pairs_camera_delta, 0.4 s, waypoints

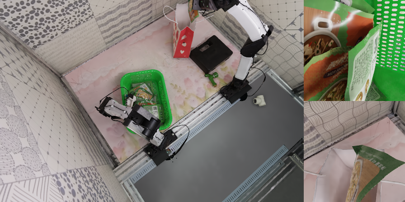R 229 -506 858, -18 -51 84, 98 -7 16, 5. L -56 76 963, 69 8 72, 70 -31 -64, 43. Camera 1033, 1 -30 -95

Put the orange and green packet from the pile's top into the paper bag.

R: position x=-14 y=+12 z=+87 rotation rx=-15.9 ry=+0.1 rz=-0.6 grip=-5 | L: position x=+21 y=+3 z=+18 rotation rx=-0.6 ry=-0.2 rz=-0.1 grip=+1
